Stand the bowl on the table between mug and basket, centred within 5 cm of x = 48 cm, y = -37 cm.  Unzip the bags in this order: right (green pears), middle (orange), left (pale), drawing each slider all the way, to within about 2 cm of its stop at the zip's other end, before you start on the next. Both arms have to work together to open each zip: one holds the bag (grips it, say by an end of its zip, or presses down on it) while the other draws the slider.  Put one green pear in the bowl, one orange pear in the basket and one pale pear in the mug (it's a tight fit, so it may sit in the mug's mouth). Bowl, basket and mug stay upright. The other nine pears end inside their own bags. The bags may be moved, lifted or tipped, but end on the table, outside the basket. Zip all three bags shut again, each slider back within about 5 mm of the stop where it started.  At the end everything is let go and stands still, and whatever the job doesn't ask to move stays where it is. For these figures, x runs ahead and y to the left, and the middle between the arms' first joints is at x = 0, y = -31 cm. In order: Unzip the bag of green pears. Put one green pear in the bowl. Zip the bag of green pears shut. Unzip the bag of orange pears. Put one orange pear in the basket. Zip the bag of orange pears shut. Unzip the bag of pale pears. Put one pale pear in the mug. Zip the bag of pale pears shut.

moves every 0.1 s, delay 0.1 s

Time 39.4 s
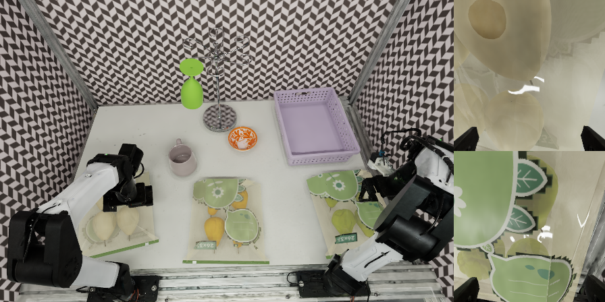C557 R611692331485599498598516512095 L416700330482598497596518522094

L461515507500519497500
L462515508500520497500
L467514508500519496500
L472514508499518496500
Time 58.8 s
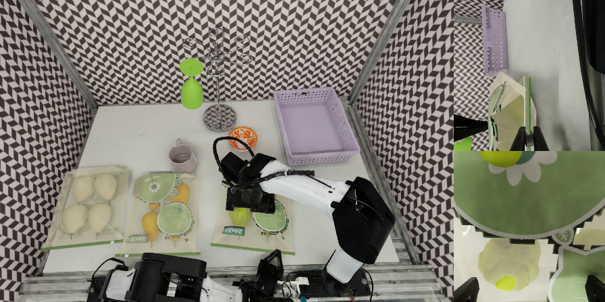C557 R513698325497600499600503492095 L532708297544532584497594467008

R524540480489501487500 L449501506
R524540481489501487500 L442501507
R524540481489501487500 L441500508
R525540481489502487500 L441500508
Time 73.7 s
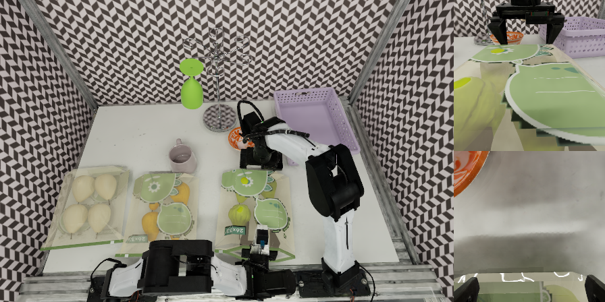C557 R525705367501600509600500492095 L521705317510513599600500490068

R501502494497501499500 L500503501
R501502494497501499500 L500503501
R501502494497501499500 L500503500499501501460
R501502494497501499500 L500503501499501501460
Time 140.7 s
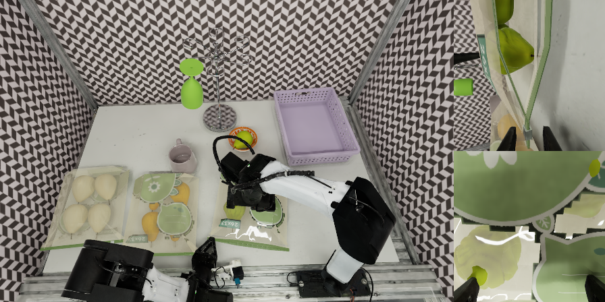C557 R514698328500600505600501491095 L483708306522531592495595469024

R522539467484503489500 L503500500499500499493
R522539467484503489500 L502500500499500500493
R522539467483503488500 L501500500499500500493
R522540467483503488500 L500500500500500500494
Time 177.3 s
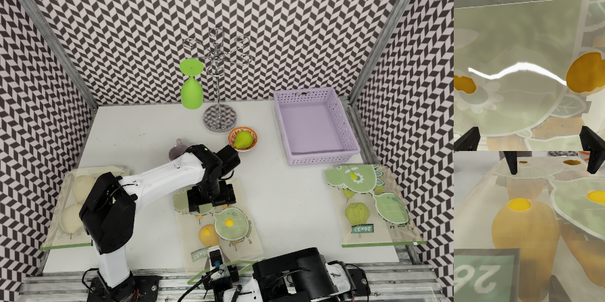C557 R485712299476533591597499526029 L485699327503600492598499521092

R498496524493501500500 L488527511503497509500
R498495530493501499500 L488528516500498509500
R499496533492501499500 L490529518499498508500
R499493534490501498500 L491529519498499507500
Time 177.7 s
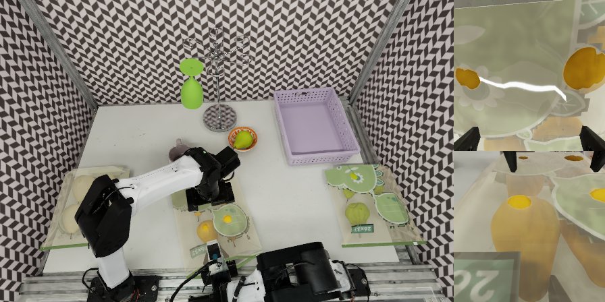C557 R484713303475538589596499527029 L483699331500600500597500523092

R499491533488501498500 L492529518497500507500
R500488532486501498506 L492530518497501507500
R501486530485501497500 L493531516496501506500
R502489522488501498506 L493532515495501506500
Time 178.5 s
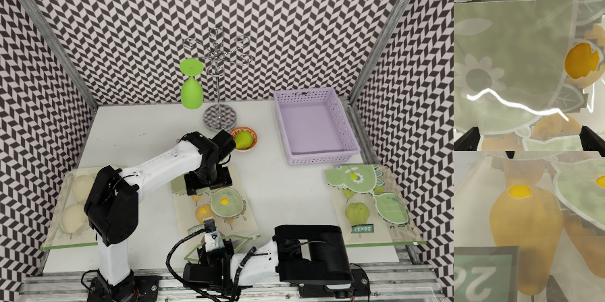C557 R483710313478551583596499526025 L481697343500600502597500525092

R504496507496501500500 L493538521498501506500
R503496505496500500500 L494539514497502506500
R503498503 L494540506496502507500
R503503499514501504500 L494541504496502507500
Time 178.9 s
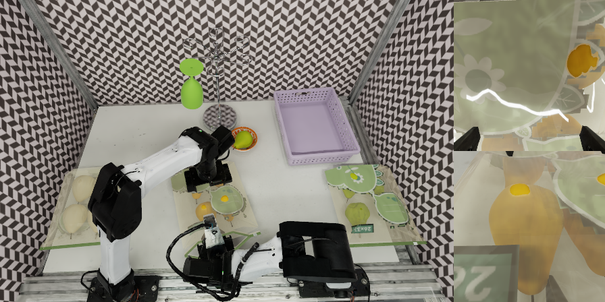C557 R483709315478554581596499526025 L482696345501600500597499526092

R503508496531501508500 L493542504496503507500
R506507485530501507506 L493542504496503508500
R506497477525503507500 L492537505498502507500
R506489474515502505500 L491532508500502508500
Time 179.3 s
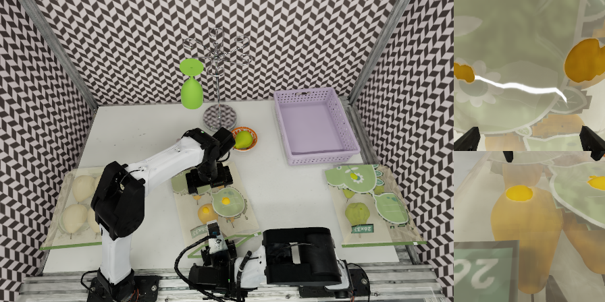C557 R484713314476541588596499527024 L482699344501600496597500526092

R507491476510502503500 L491532509500502508500
R505492486509503503506 L491531509500502508500
R503492492508503504500 L491531509500502508500
R502492494508502504500 L491531509500502508500
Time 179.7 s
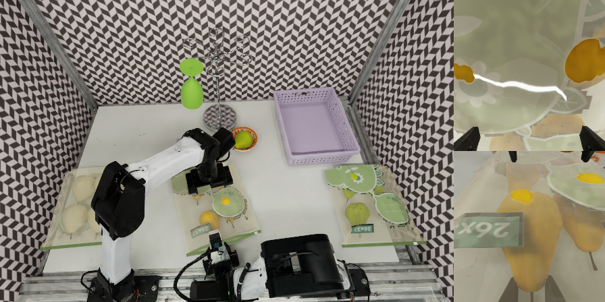C557 R486713309476538589596498527023 L482699344501600496597500526092

R500492495509501504500 L491531509500502508500
R499492494509501504500 L491531509500502508500
R499492494509501504500 L491531509500502508500
R499492496508501503500 L491531509500502507500
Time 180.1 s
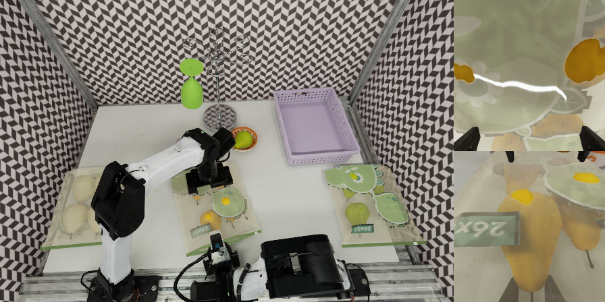C557 R486713308477537590597498526022 L482699344501600496597500526092

R499493499507501503500 L491531509500502507500
R500493501506502503500 L491531509500502508500
R500493502505502502500 L491531509500502508500
R501494502504501501506 L491531509500502508500
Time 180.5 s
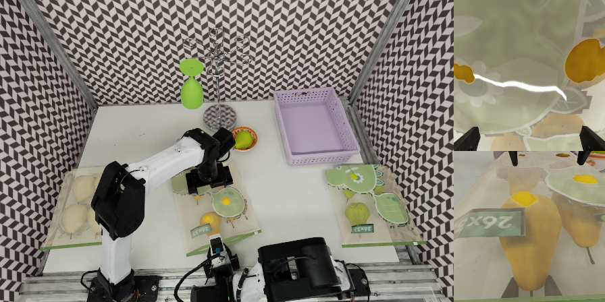C557 R486712307476533591596499526022 L482699344501600496597500526092

R500494502 L491531509500502508500
R500496502 L491531509500502508500
R501497502 L491531509500502507500
R501499501 L491531509500502507500
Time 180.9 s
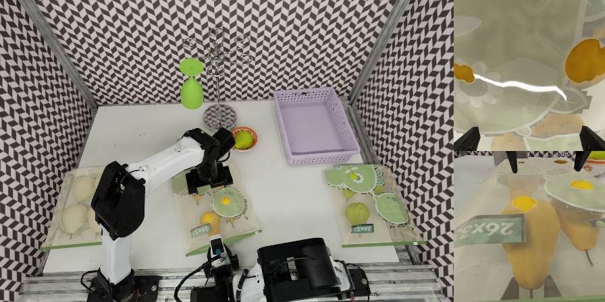C557 R486711307476530592597500525021 L482699344501600496597500526092

L491531509500502508500
R501502501498500499506 L491532509500502508500
R501504500497499499506 L491531509500502508500
R500504499497499499500 L491531509500502508500
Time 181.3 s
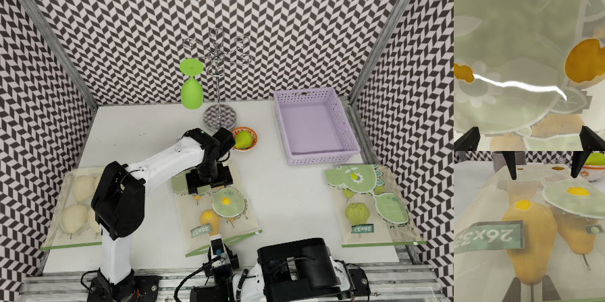C557 R486710307477528593597500524017 L482699344501600496597500526092

R500504498497499499506 L491531509500502508500
R500504499497499499500 L491531509500502508500
R500504499497499499506 L491531509500502507500
R499503499497499500506 L491531509500502507500
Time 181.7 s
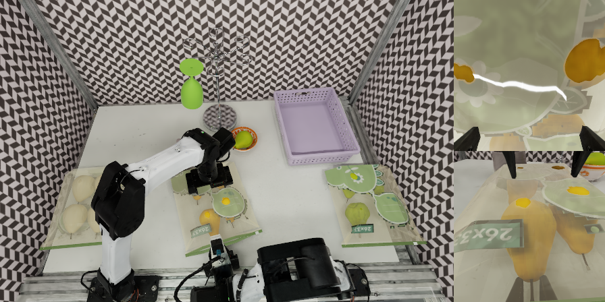C557 R486710307477529593597499525013 L482699344501600496597500526092

R499502499 L491531509500502508500
R500501499499500500506 L491531509500502508500
L491531509500502508500
R500499500500500500506 L491531509500502508500
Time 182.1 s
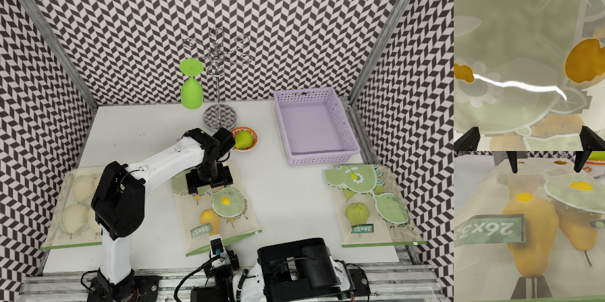C557 R486711307476531592597498526008 L482699344501600496597500526092

R499498501500500501506 L491531509500502507500
R499498500 L491531509500502507500
R499498500500500501506 L491531509500502508500
L491531509500502508500
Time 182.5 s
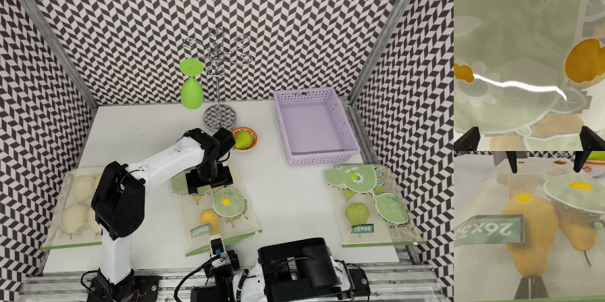C557 R486711307476531592597499526004 L482699344501600496597500526092

R500500500500500500506 L491531509500502508500
R500500500500500500506 L491531509500502508500
L491531509500502508500
R500500500500500500506 L491531509500502507500
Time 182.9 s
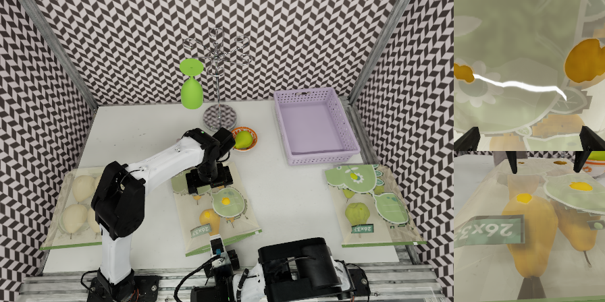C557 R486711307476531592597499526000 L482699344501600496597500526092

L491531509500502507500
R500500499500500500540 L491531509500502508500
R500500497500500500540 L491531509500502508500
R500500497500500500540 L491531509500502508500
R501499499500500500523 L491531509500502508500
R498499503501500501515 L491532506499503508500
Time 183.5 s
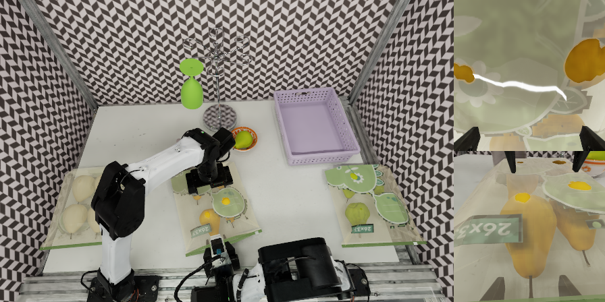C557 R486711307476531592597499525053 L482699344501600496597500526092

R497498507 L491532503499503508500
R496498513503500501500 L491532499497503508500
R496497517503500500500 L491532495496503508500
R494496520504500500500 L491533492495503508500
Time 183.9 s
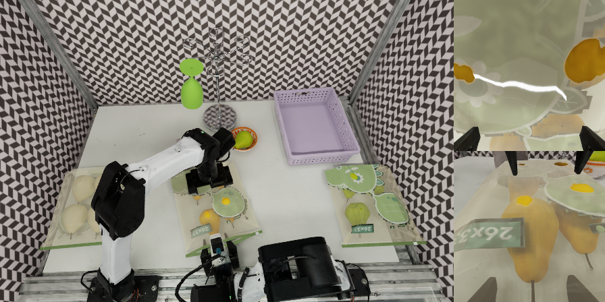C557 R486711308476530592597499526062 L482699344501600496597500525092

R492496519504499501500 L490533489494503508500
R491497517503499502500 L489533485493503508500
R490497518503499503500 L490533482492503508500
R492497515503501503500 L491533479490503508500
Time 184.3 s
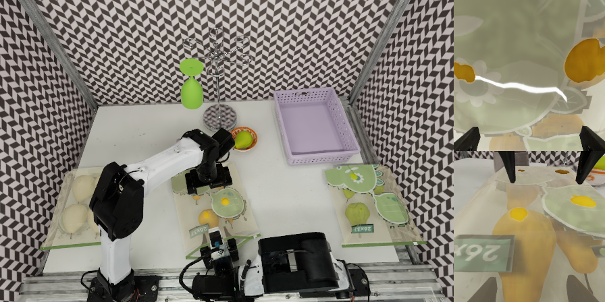C557 R485710313474528592596497528062 L482699343501600497597500524092

R495498513502502503500 L492533477489502508500
R497498511502503503500 L493534476488502508500
R498499511501503503500 L493533477488502508500
R499499511501503504500 L494533477488502507500
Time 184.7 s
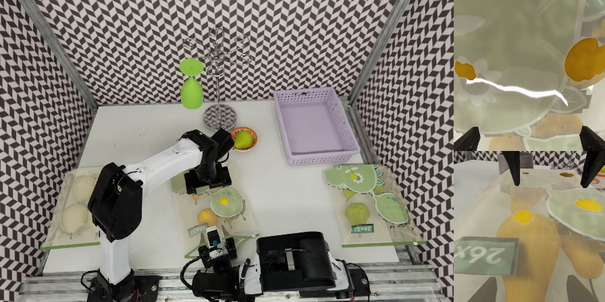C557 R484709313472527592595496530062 L481699344500600499597500524092

R499500511501503504500 L494533477488502507500
R499500510501504504500 L494533477488502507500
R499500510501504504500 L494533477488502507500
R499500510501504503500 L494533477488502507500
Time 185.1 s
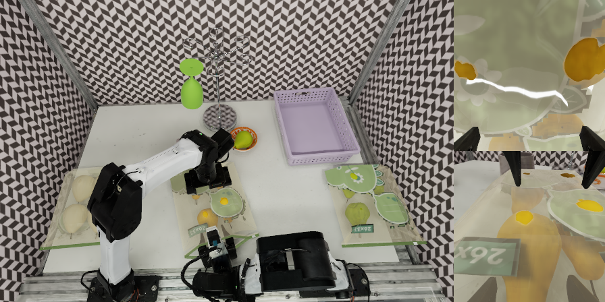C557 R483709314472527592595496530062 L481699344500600499597500524092

R500500510501504503500 L494533477488502508500
R499500510501504503495 L494533477488502508500
R500500510501504503495 L494533477488502508500
R500500510501504503490 L493534476487502508500
R499500509501504503490 L493534476487502508500
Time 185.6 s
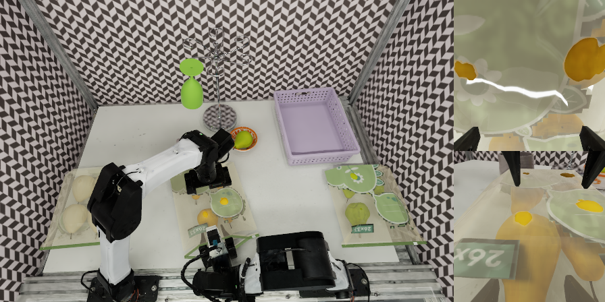C557 R483710314472527592595497530056 L481699344500600499597500524092

R498499508501503503490 L493534476487502508500
R497497504502502502490 L493534476487502508500
R497496502502501502490 L493534476487502508500
R497496501502501501490 L493534476487502508500
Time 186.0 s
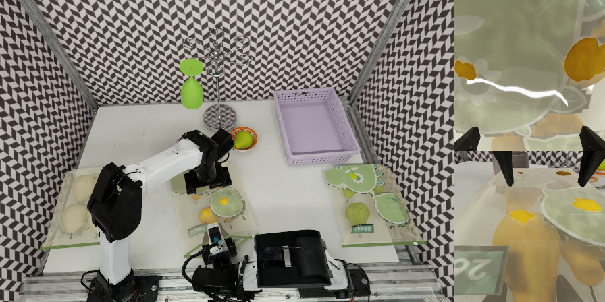C557 R484710316474527593596499527042 L481699344500600499597500524092

R497496500501500501490 L493534476487502508500
R498496500501500500490 L493534476487502508500
R498497499501500500490 L493534476487502508500
R498497499501500500495 L493534476487502508500
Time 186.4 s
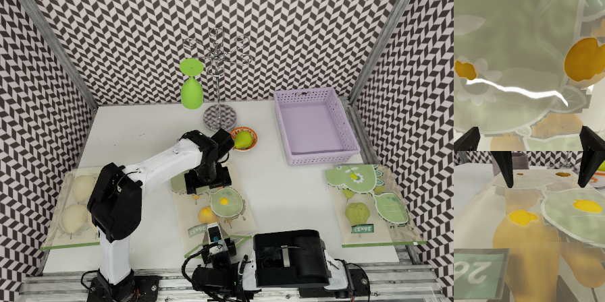C557 R484710316474526593596499527038 L481699344500600499597500524092

R499497499501500501495 L493534476487502508500
R499497499500500501495 L493534476487502508500
R499497499500500501505 L493534476487502508500
R499498499 L493534476487502508500
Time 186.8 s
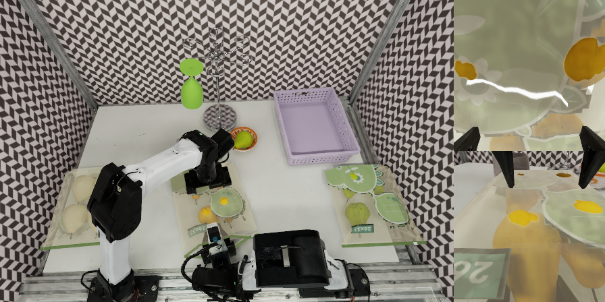C557 R483710316474526593596498527038 L481699344500600499597500524092

R499498499 L493534476487502508500
R499498499 L493534476487502508500
R499498499 L493534476487502508500
R500498500 L493534476487502508500
R500498500 L493534476487502508500
R501498496 L492532482490501507500
R502498491 L491530489493501507500
R505498486 L491528496496500506500
R508498482 L490526502499500506500
R510498479 L491526502499500506500
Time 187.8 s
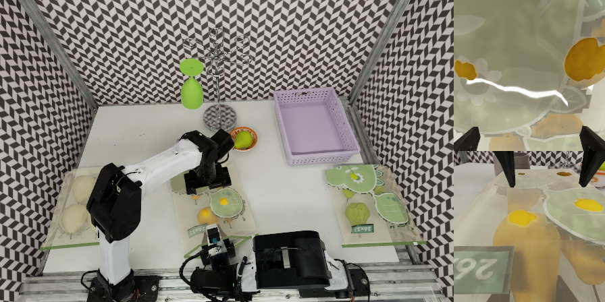C557 R483710315474526593596499527038 L481699343500600499597500523092

R512499479 L491526502498500506500
R514502480499501498500 L492526502498500506500
R517505480498501496500 L493526502498500506500
R519508482498501495505 L493526502498500506500
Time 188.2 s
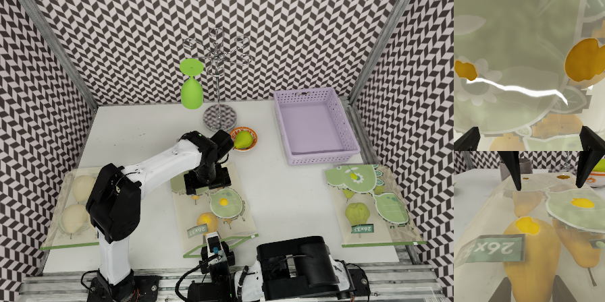C557 R483707308474525593596504526035 L481699343501600500597500523092

R520510484498500493500 L493526502498500506500
R520511490499500493500 L493526502498500506500
R519511495499500492505 L493526502498500506500
R517510498499500492500 L493526502498500506500
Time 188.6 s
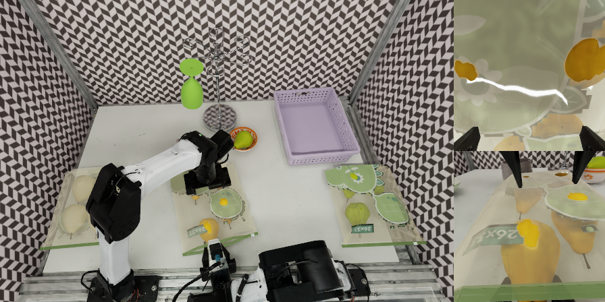C557 R484707304474525593596506526033 L481699343501600500597500523092

R515510499499500492500 L493526502498500506500
R514510498499499492500 L492526502498500506500
R514510498499499492500 L493526502498500506500
R513510499499499492500 L493526502498500506500
